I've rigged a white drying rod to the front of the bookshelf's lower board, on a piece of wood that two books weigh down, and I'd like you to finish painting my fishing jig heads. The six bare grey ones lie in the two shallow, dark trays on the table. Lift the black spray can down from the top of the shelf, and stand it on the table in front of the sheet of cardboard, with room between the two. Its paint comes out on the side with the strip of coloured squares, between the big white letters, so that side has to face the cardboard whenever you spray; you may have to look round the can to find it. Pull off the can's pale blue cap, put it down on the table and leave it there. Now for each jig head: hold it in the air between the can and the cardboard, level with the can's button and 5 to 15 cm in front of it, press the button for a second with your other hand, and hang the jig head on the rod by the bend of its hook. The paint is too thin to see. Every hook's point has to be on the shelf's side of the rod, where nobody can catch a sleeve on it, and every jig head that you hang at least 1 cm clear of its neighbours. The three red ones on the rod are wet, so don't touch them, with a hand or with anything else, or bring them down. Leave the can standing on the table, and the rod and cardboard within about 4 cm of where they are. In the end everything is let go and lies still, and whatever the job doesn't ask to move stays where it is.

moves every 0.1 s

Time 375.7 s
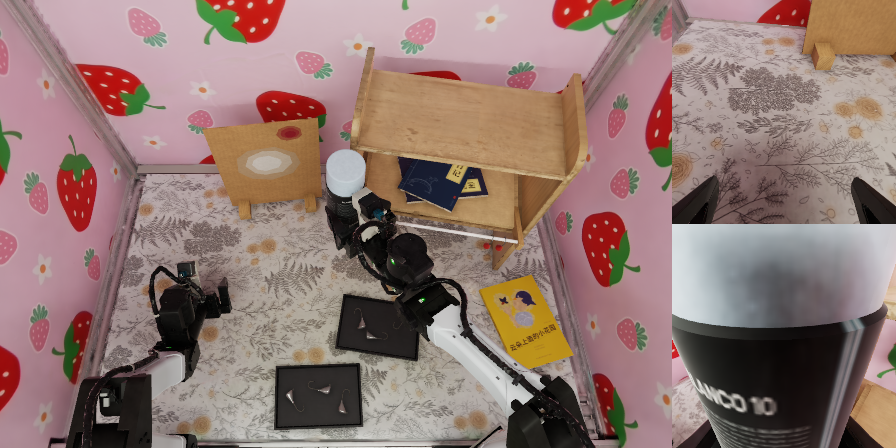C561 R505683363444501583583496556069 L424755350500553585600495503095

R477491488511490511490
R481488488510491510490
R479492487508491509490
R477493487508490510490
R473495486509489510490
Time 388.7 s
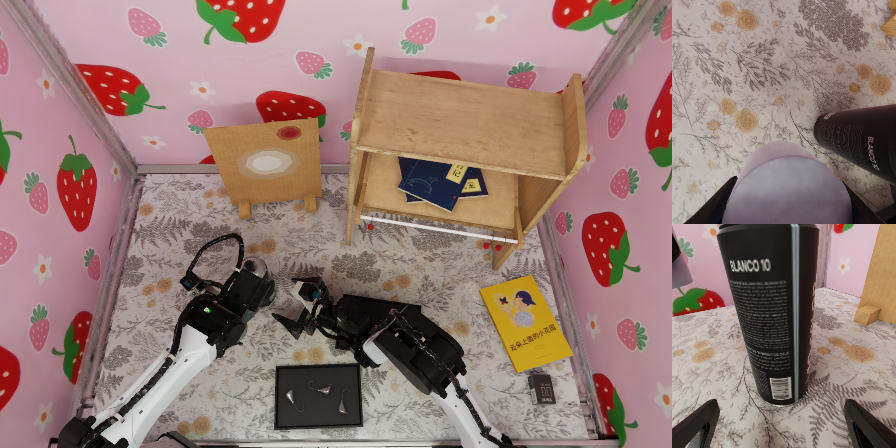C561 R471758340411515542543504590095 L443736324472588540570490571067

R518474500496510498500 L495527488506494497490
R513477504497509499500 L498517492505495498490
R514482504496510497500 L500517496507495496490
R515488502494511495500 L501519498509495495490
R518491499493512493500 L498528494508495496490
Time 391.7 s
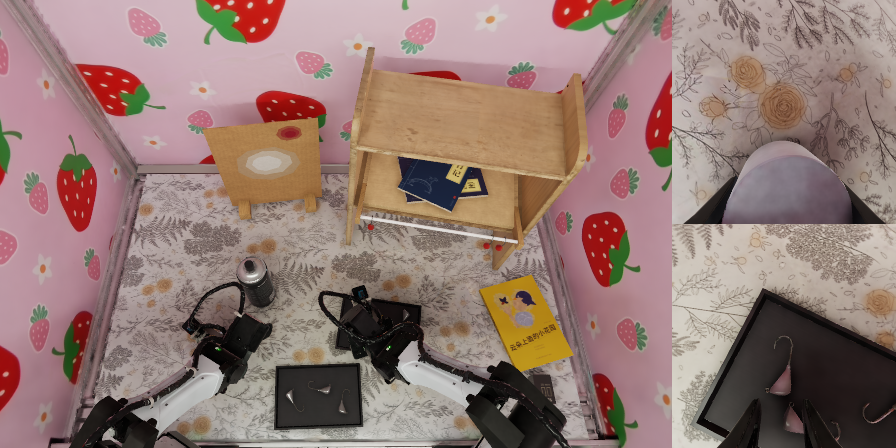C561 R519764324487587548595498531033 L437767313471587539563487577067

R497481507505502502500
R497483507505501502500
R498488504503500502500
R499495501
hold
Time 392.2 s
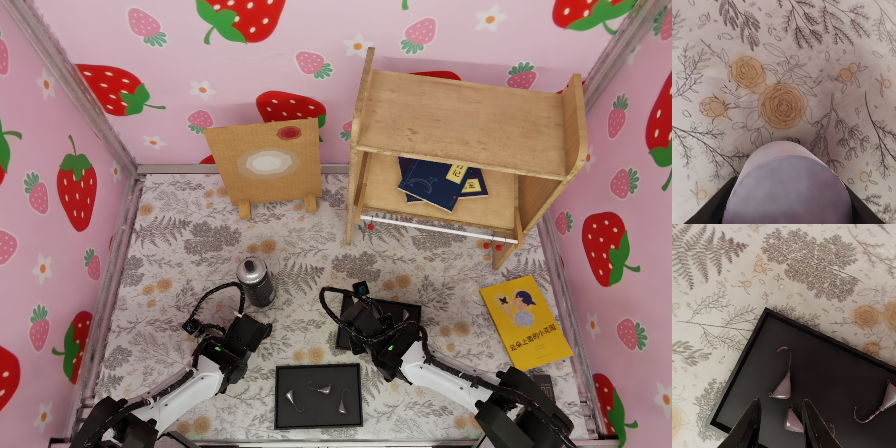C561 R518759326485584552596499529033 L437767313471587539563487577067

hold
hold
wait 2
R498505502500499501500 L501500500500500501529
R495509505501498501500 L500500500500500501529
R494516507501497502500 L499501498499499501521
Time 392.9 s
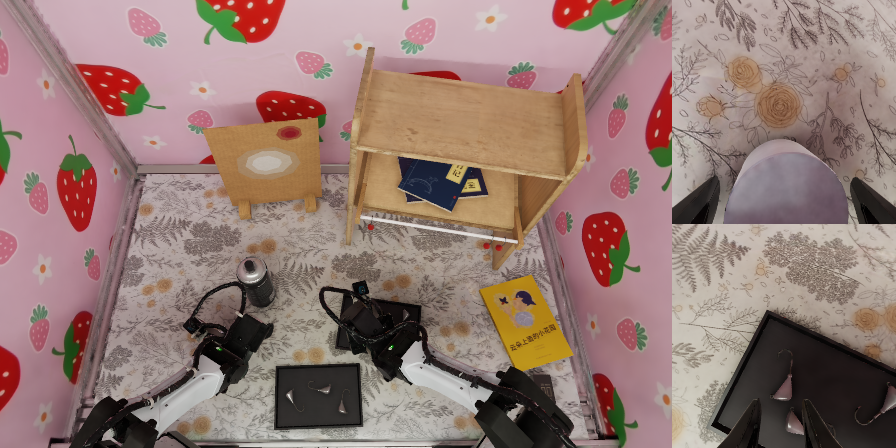C561 R517759326484583553595499530033 L438766314471587540563487576094

R495525507501497501500 L497502496
R500535502499498499500 L497489490496499502500
R505540497496498498500 L498476485495499503500
R505531496497499498500 L502463489496500501500
R503520498 L504459492496500500500
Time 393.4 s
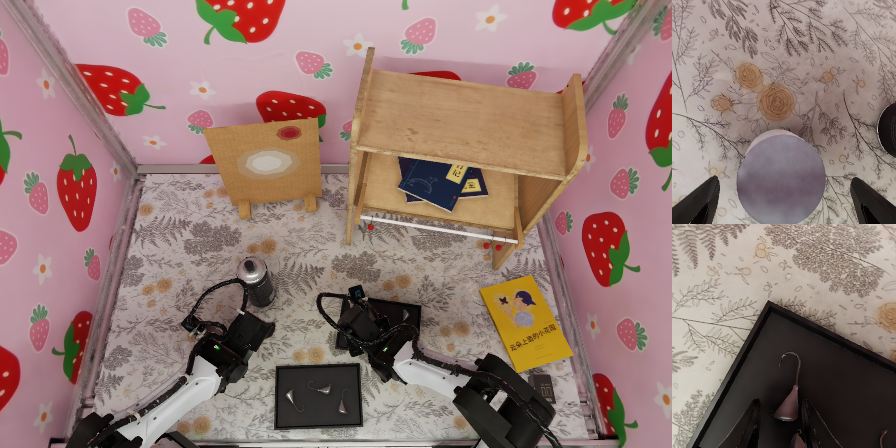C561 R516767327484584552595498532033 L439757313471587540563486576094

R502512500 L504461493495500500500
R503511499 L501475490494500501500
R504512498 L505478493491502499500
R505513497 L509477496489504497500
R505512497497500499500 L516469502488506495500
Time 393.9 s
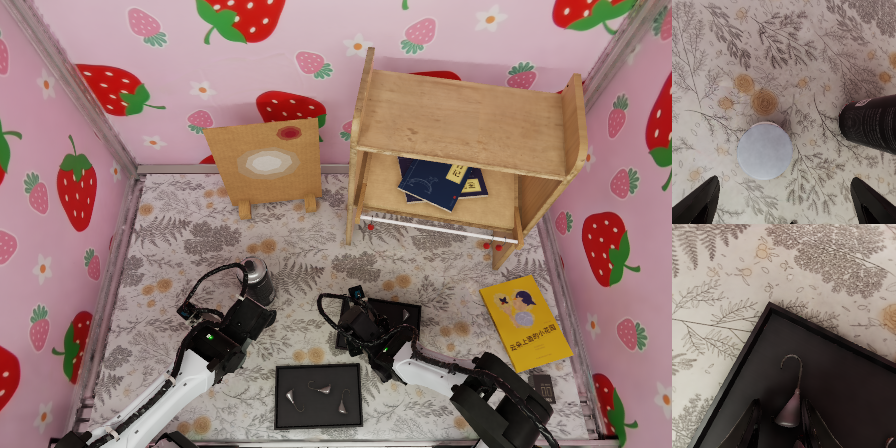C561 R516768327484583553595498532033 L443742315474588539564485575094

R504508498 L513480500489506496500
R501503499 L512485501489506496500
R500502499 L511487502489507495500
R500502498 L516479510490508493500
R501502498 L514483509493507493500
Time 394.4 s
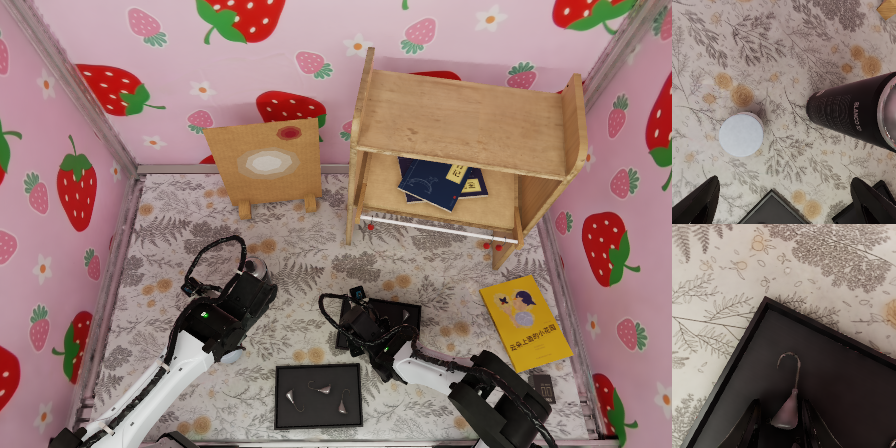C561 R517769327483584552595499532033 L449730320483591537568484572094

R501502498 L514485512492507494500
R501502498 L514488514490506494500
R501502498 L517483522490506493500
R501502498 L514489516491506493500
R501502499 L512492517490506493500
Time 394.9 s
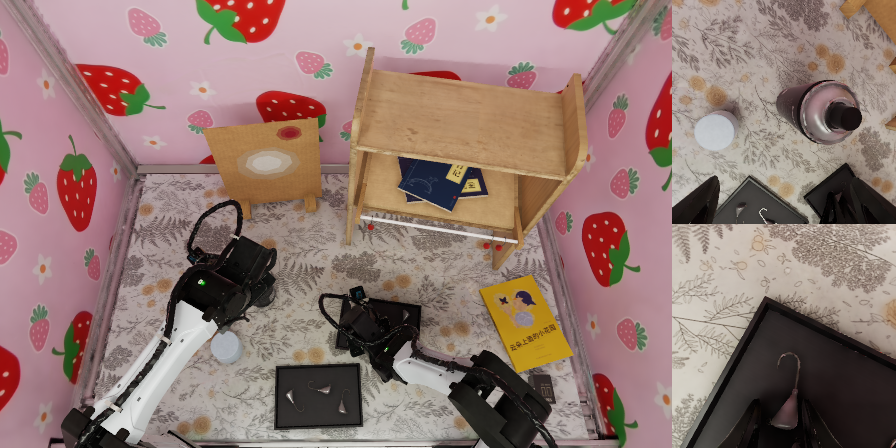C561 R517769327483584552595499532033 L454720329491594534570481569094

R501502499 L510495520488505492500
R501502499 L511493528487505492500
R501502499 L510498520489505493500
R501501499 L507504515490504493500
R501501499 L504509511490503494500
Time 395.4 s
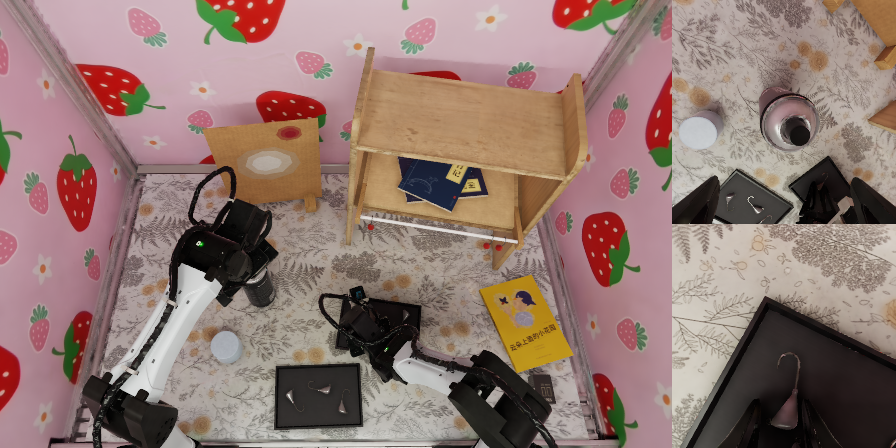C561 R517769327483584552595499532033 L457715340499596527570482569094

R501501499 L503509516492502494500
R501501499 L503510517493502494500
R501501499 L504509513494502494500
L504508510494502495500
L504508509495502495500
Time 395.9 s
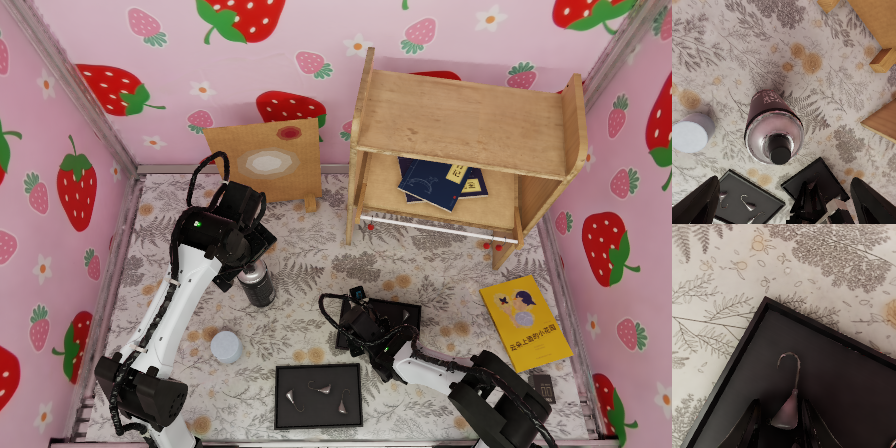C561 R517769327483584552595499532033 L457715346503597524569481570094

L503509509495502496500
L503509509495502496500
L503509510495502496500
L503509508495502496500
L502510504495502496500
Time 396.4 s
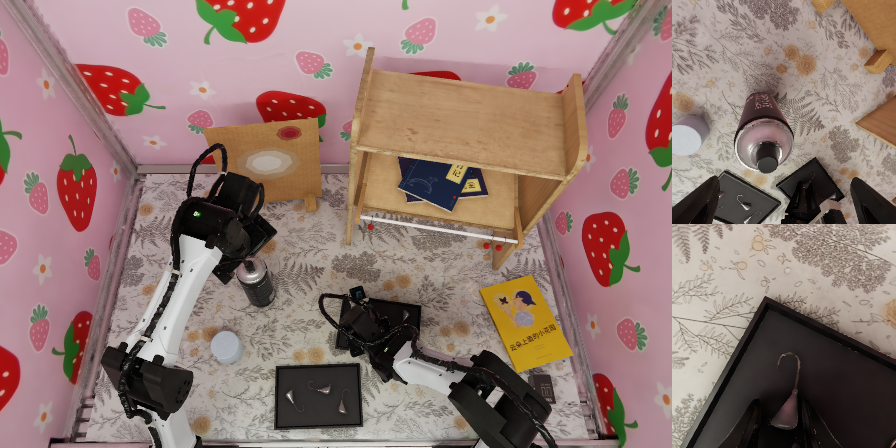C561 R517769327483584552595499532033 L457715349505597522569481570094

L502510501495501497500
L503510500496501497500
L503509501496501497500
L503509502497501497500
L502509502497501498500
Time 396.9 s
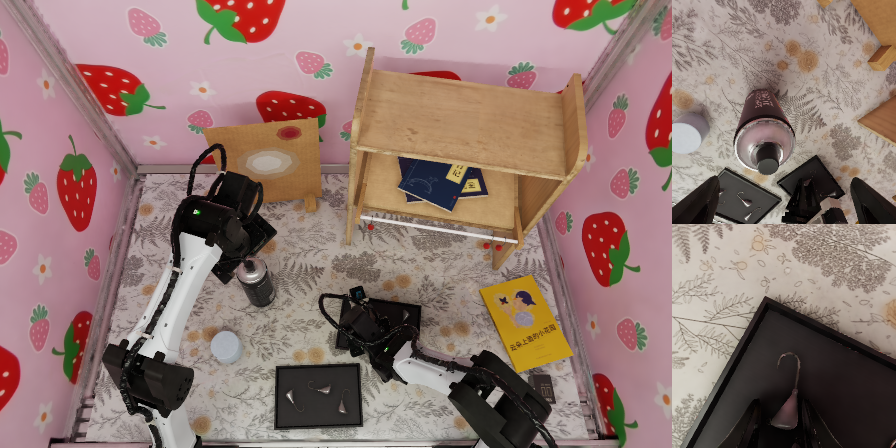C561 R517769327483584552595499532033 L457717349506598520569481570094

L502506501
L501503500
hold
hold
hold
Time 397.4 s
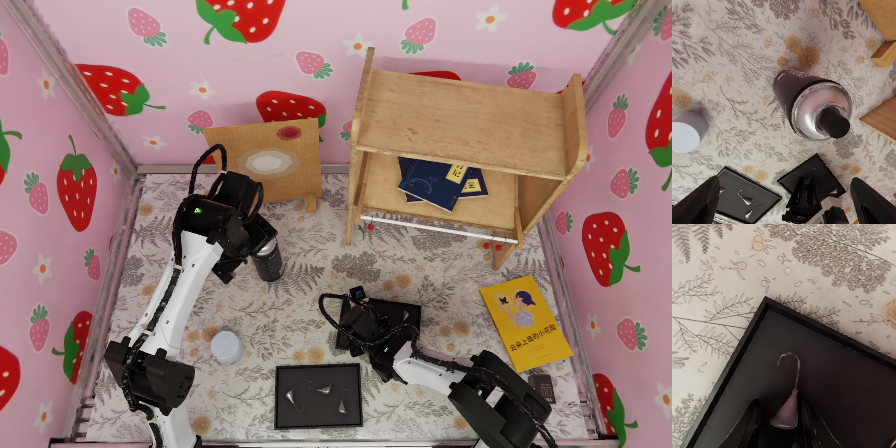C561 R517769327483584552595499532033 L457718349508598518570482569094

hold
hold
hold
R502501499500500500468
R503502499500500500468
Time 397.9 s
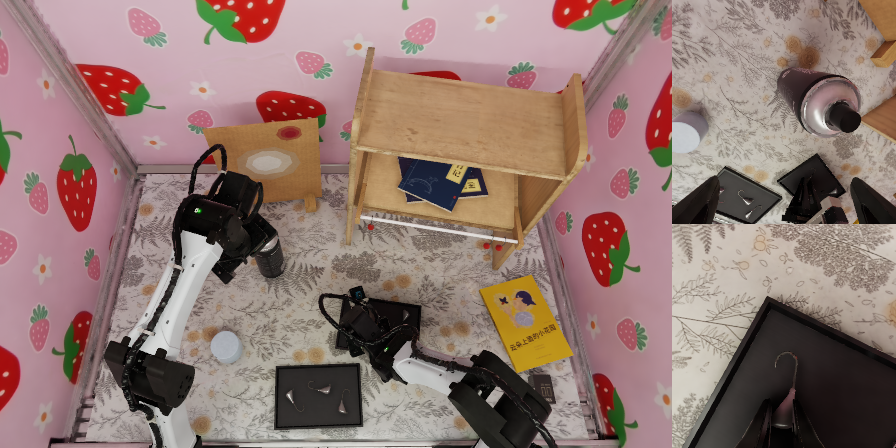C561 R516769327483584552595500532018 L457718349508598518570482569094

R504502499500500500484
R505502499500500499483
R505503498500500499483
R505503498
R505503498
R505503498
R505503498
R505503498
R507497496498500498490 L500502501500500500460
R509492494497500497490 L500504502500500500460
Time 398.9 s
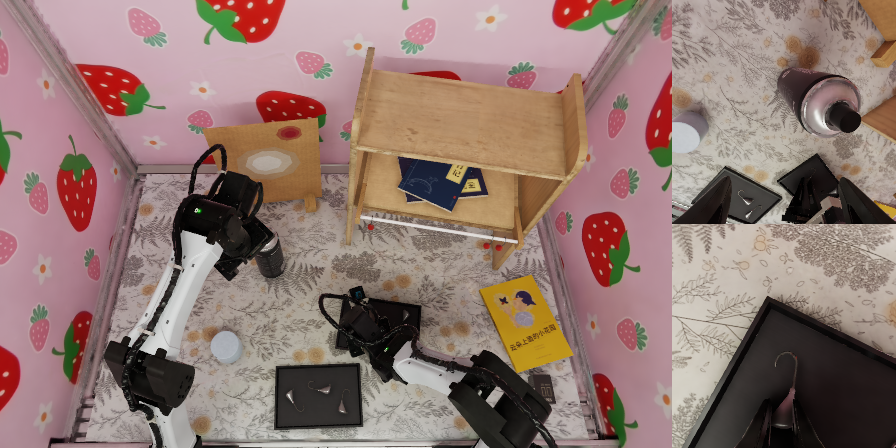C561 R517769327483584551595499532018 L457718349508598518569482570066

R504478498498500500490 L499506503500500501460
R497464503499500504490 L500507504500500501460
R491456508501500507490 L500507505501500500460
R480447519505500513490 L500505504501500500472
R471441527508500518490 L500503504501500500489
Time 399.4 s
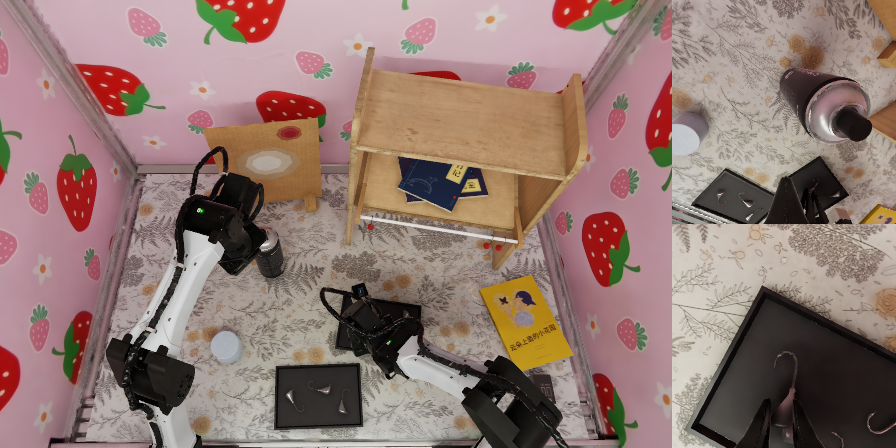C561 R518764325484588544595501533018 L457720350507598517569483570000

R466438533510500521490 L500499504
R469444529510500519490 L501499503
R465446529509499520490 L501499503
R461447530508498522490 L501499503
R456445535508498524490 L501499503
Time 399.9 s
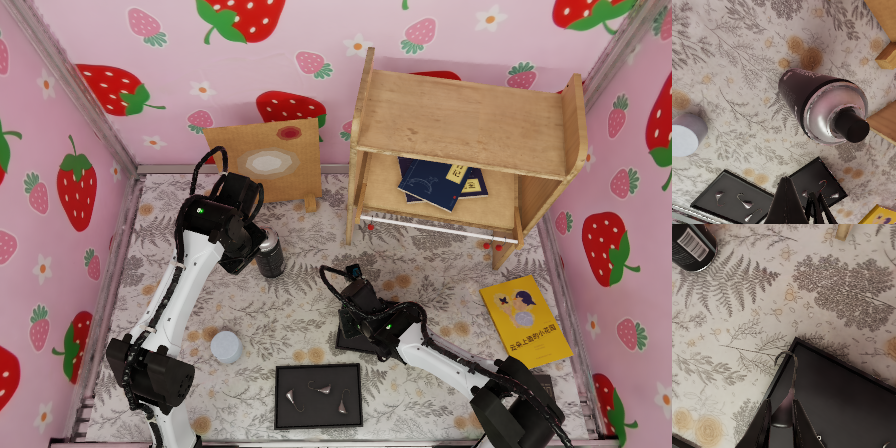C561 R509753333469584545593516534018 L457720350507598518569482570000

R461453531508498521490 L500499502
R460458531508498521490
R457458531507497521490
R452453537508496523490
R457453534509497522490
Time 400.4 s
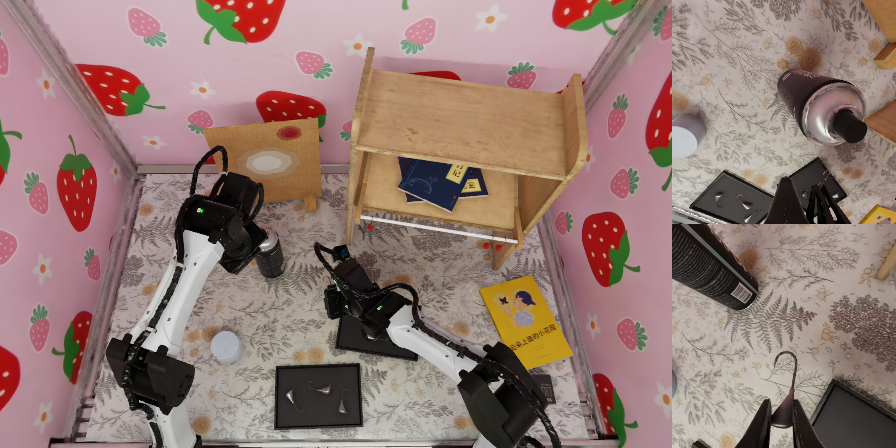C561 R497748341455578543588531536018 L457720350507598518569482570000

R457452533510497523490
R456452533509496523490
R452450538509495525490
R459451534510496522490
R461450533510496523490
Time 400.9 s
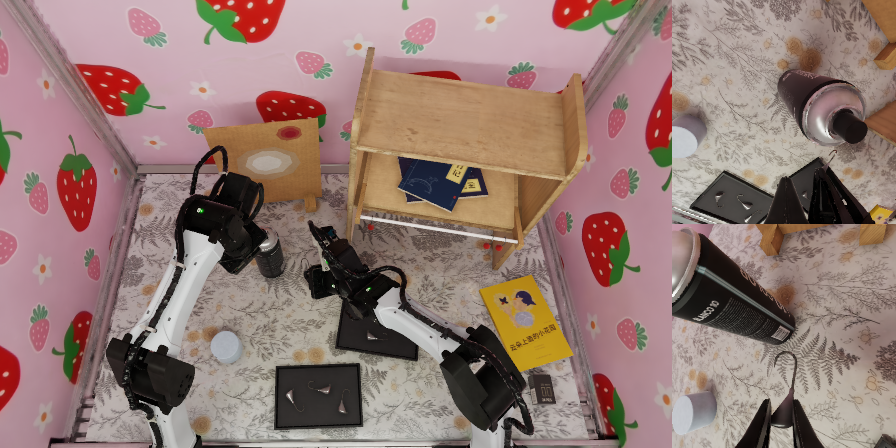C561 R486743350441569541580545539018 L457720350507598518569482570000

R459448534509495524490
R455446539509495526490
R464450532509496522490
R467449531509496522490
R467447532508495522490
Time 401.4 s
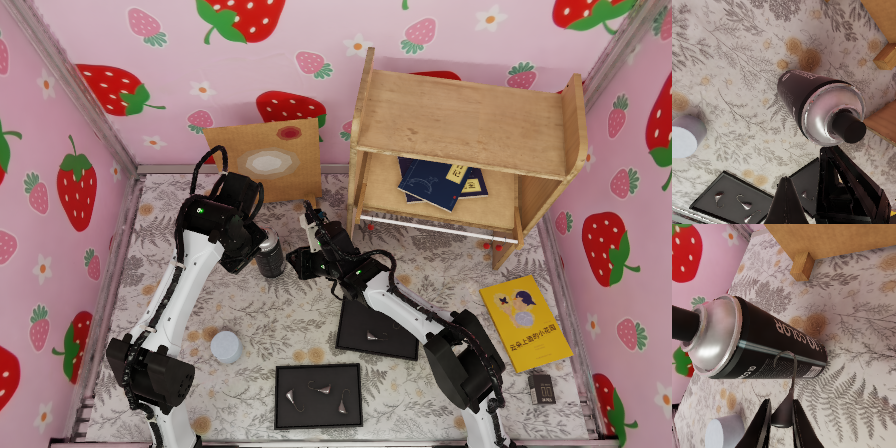C561 R475739360428558538569559541018 L457720351507598518569482570000

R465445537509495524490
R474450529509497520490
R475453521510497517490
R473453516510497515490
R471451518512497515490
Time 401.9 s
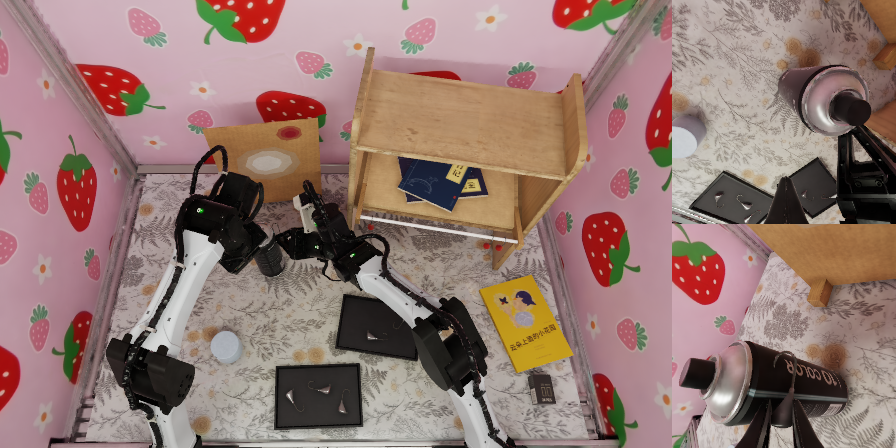C561 R469735370421549537561567542018 L457720351507598518569482570000

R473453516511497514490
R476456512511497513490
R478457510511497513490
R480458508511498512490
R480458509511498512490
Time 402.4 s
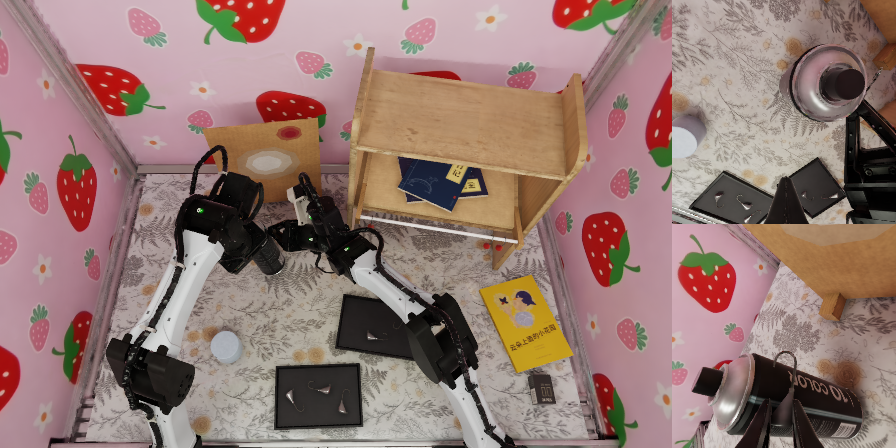C561 R465733373418545536557570543018 L457720351507598518569482570000

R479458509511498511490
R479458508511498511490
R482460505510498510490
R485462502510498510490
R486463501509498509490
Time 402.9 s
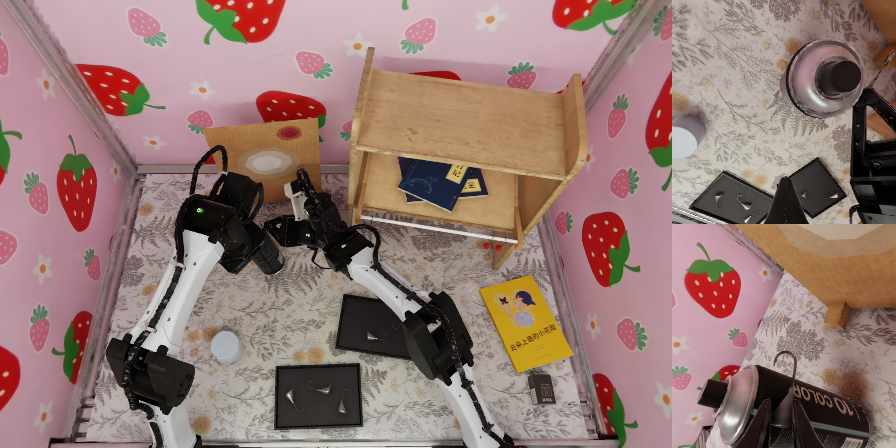C561 R463732375417542537556571544018 L457720351507598518569482570000

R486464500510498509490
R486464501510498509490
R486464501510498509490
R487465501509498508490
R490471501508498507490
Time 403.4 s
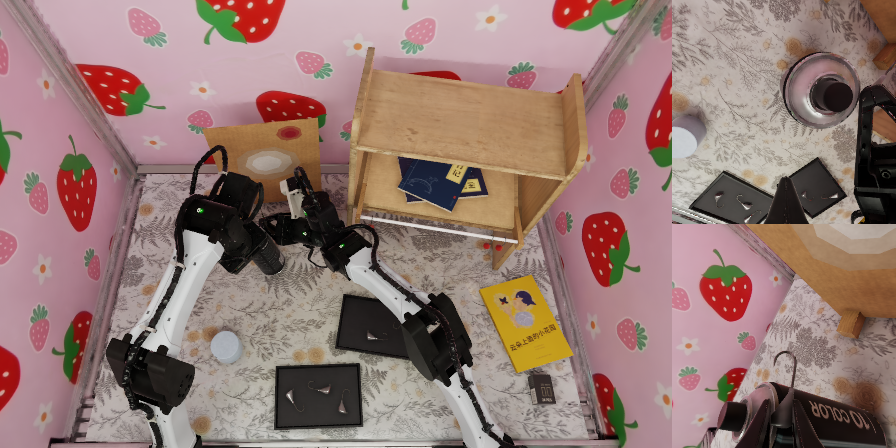C561 R460726375415537537552571548018 L457720351507598518569482570000

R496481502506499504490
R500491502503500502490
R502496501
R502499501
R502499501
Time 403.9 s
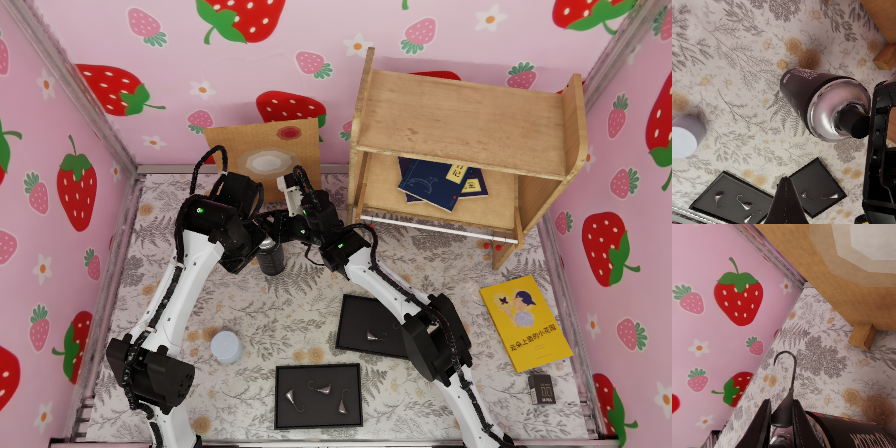C561 R459723376413533538549571551018 L457720351507598518569482570000

R502499501
R502499501
R502499501
R502500501
R502500501
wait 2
R511493500501501498490
R520486500503501496490
R529484490503502494490
R539482481503503493490
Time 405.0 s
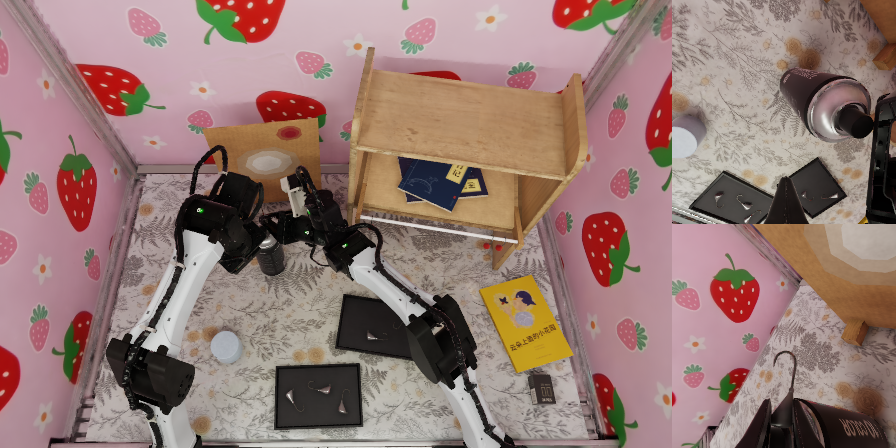C561 R463723374415536538552568551018 L457720351507598518569482570000

R540480477504503494490
R537476475504504497490
R534476474503504498490
R533479475502504499490
R534476478502504502490 L500500502501505502540
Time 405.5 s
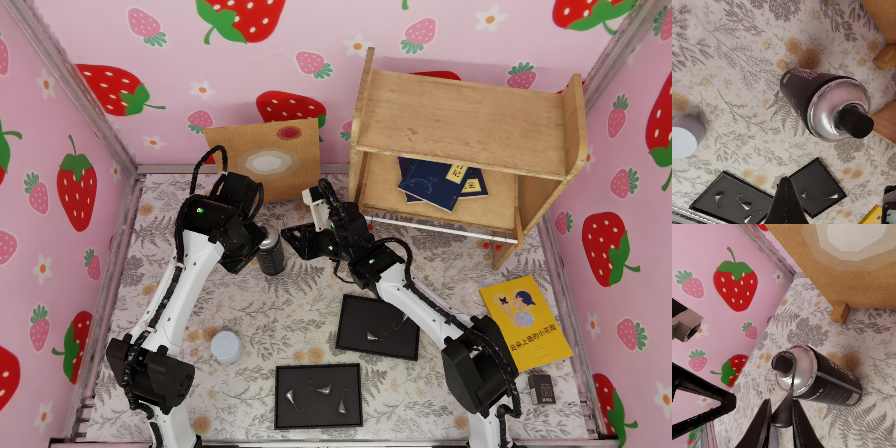C561 R476716362417540540556566550018 L457720351507598518570482569007

R536474480501505504490 L501499503502508504540
R536474482501505506490 L501498505502511505540
R538477484500505507490 L502500506503514506540
R538481485500504507490 L503502507504516507540
R536486486500503507490 L504503506504516507531
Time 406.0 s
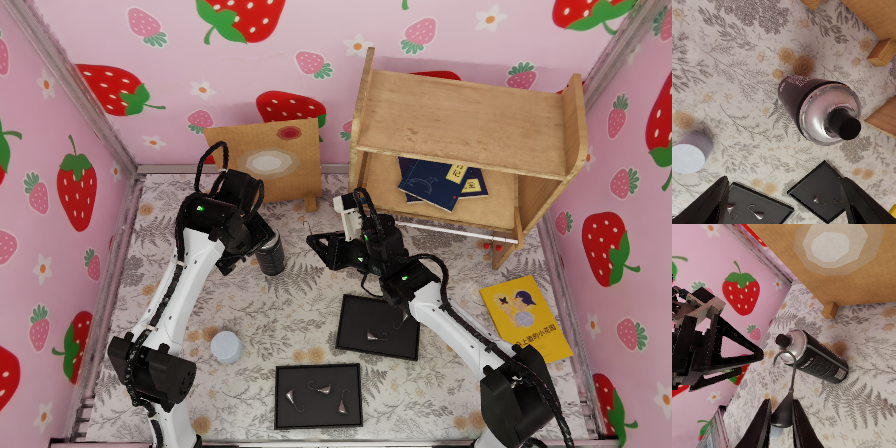C561 R491709355418537545556568547018 L456719353504598521579484559085

R526489490500502506490 L504503506503513505514
R514492493500500505490 L507505508503516507506
R504493496501499504490 L509507510504520508500
R502496496 L511507513505524510500
R502497497 L512505515506525510500
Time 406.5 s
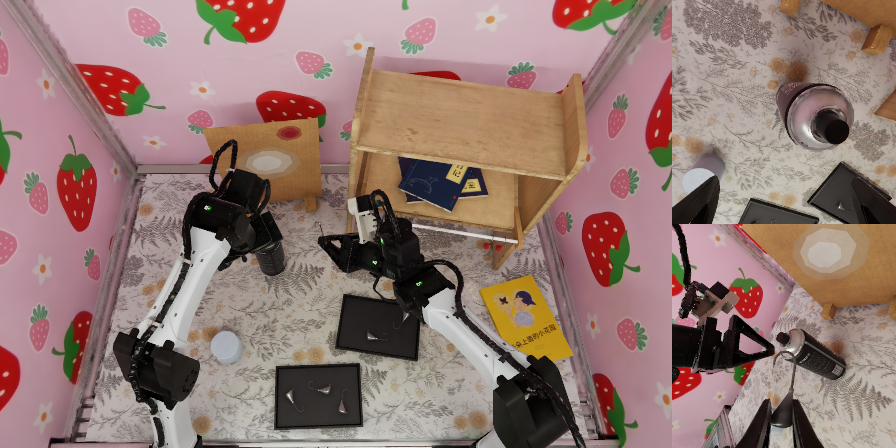C561 R495707354417534545554570547018 L457721356500597524591489541094

R503497497 L509504512505519508500
R503497497 L508502512505517506500
R502497498 L508500512505515505500
R502496499 L509500512505515505500
R501496500 L510501512504513505500
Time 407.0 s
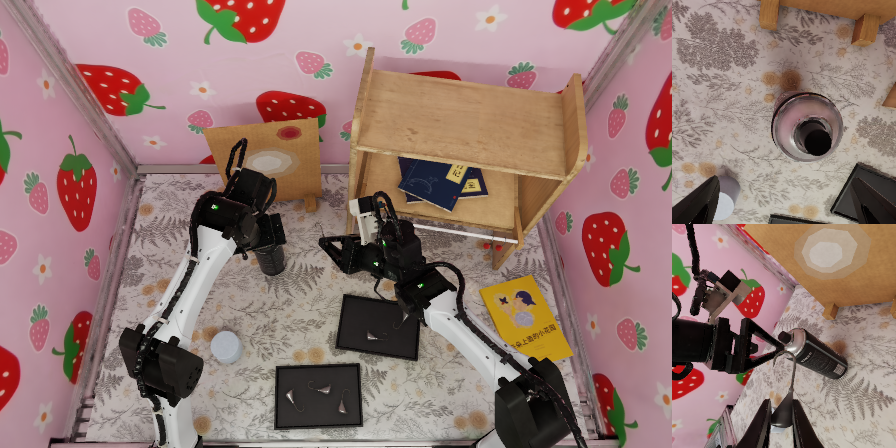C561 R496707353417532545553571547018 L458722359498596528597496523094

L511502511504513505500
L511502511504513505500
L510502509504512504500
L509501507504509503500
L508500505503506502500
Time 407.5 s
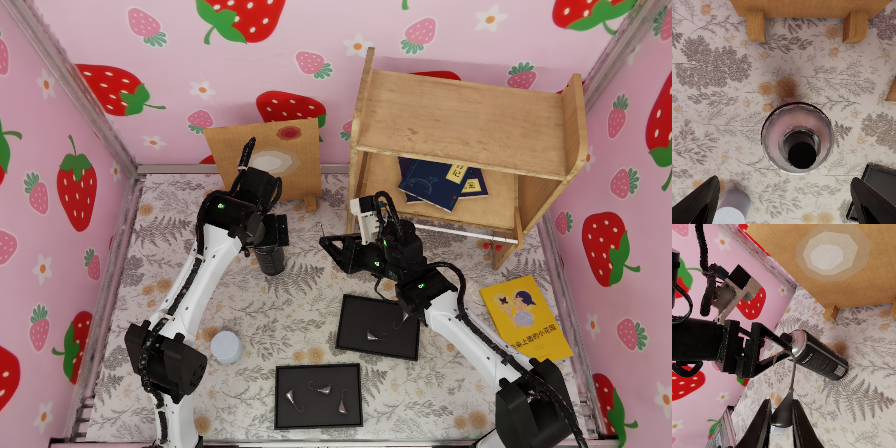C561 R496706353417532545553571547018 L460723362496595531599500511094

L507500503502504501500
L507501502502503500500
L506501502
L506501502
L505502501
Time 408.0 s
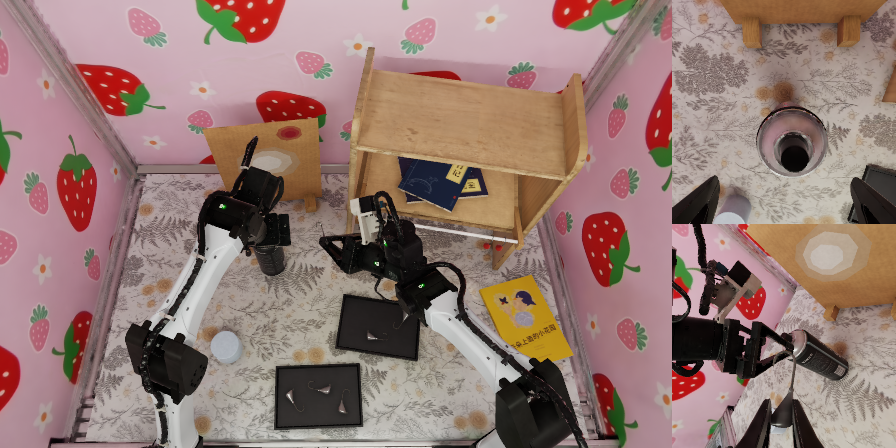C561 R496706353417532545553571547018 L461722363497595532600500509094

L503502499
L501502499
hold
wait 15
L501503504
L501509508502500499500
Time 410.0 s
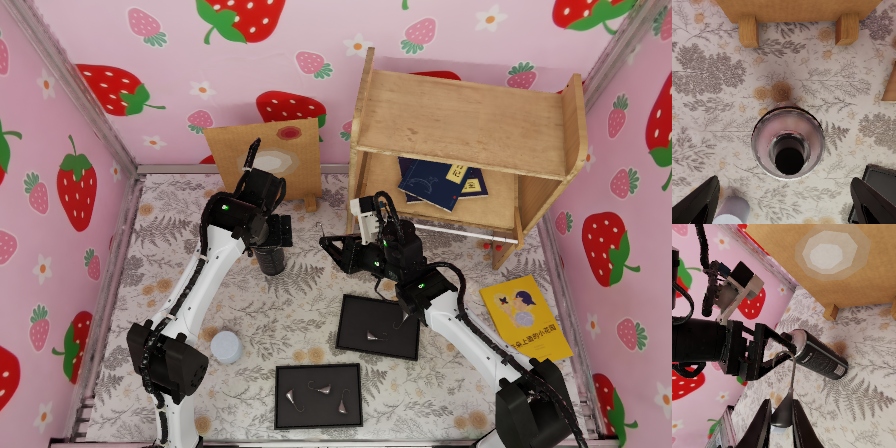C561 R496707353417532545553571547018 L462723363497595532600500508094

L502518512
L502526515
L502525516
L503524517
L502524515
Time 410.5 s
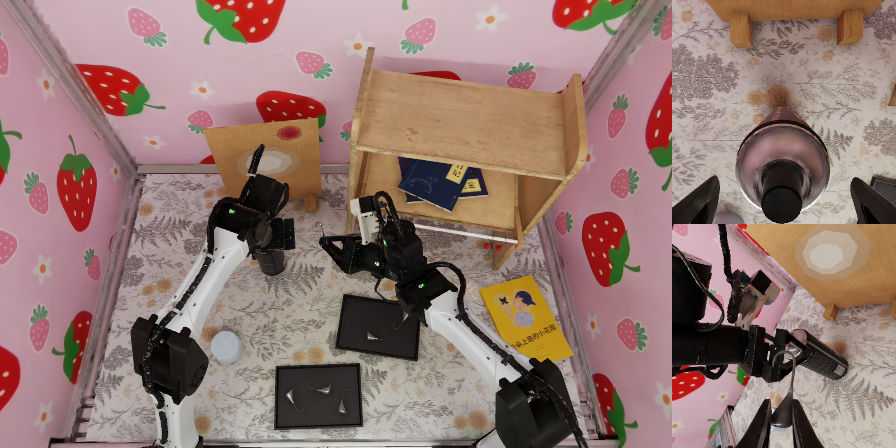C561 R496707353417532545553571547018 L463731365498594534600500507094

L501518513
L499520511
L498521509499499500500
L497523507
L497522506497499501500
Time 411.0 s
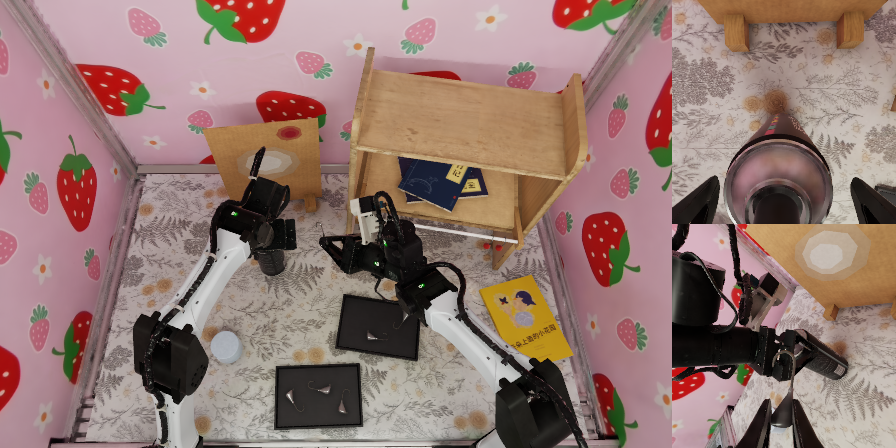C561 R496707353417532545553571547018 L463734367498594535600499507094

L497522507497499501500
L497522507497499501500
L497521506497499501500
L497518505
L496515505
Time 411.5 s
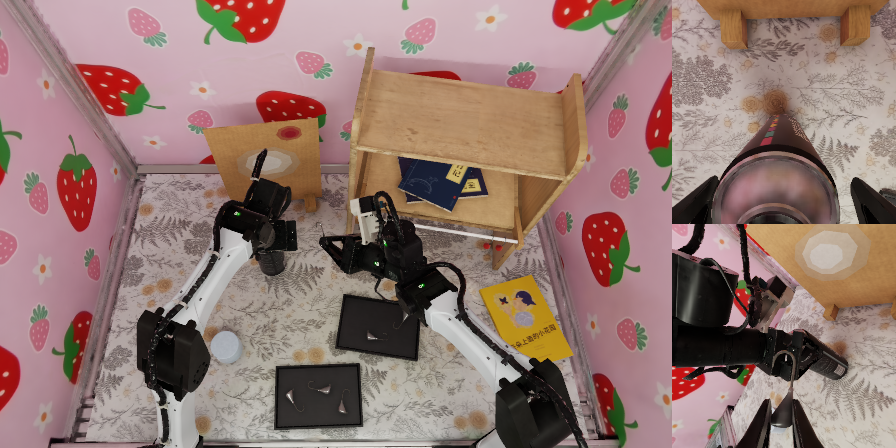C561 R496707353417532545553571547018 L463737367498594534600500507094

L496514504498499500460
L497514504498499500460
L497514504498499500477
L500513503498500500486
L500513503498500500486
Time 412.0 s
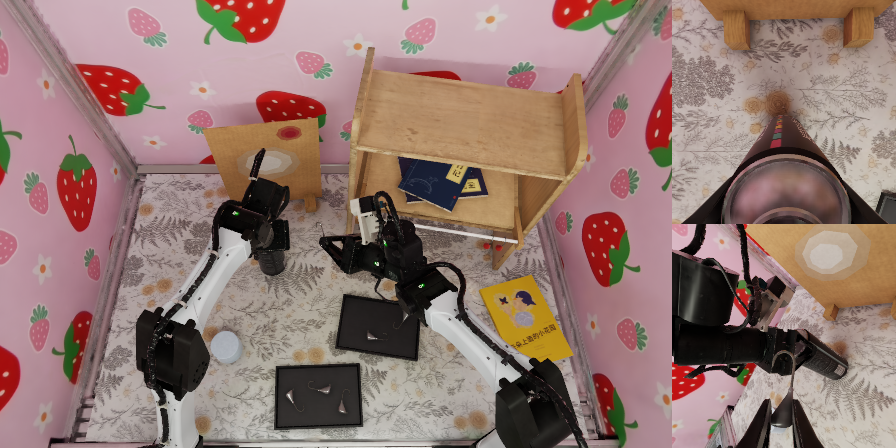C561 R496707353417532545553571547018 L462737368497594534600500508069

L500513503498500500486
L500513503
L500513502
L500513503
L500513502
L500513502
L500513502
L500513502
L500513502
L499507499497500501490
L498502496495500501490
L499491497496501501490
L500480498497501501490
L498476489499508500490
L496471481501514499490
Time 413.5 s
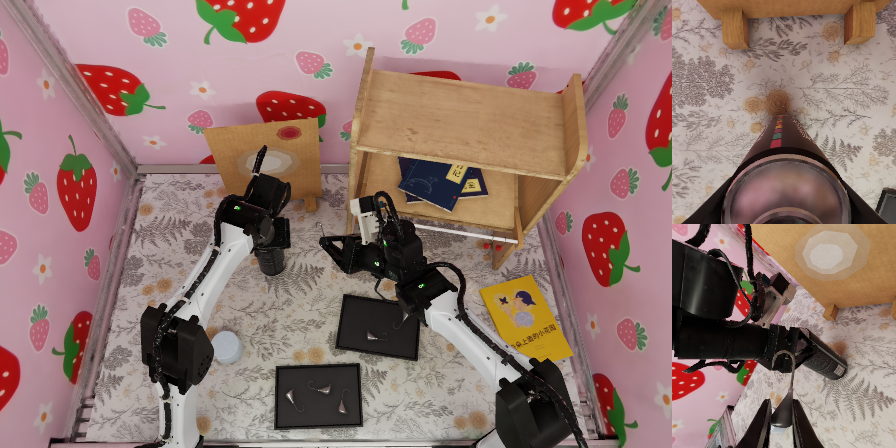C561 R496707353417532545553571547018 L462737368497595531600502505069

L492472469502521498490
L490472459503525498490
L488473459504523498490
L490473466506520497490
L495473479508516496490
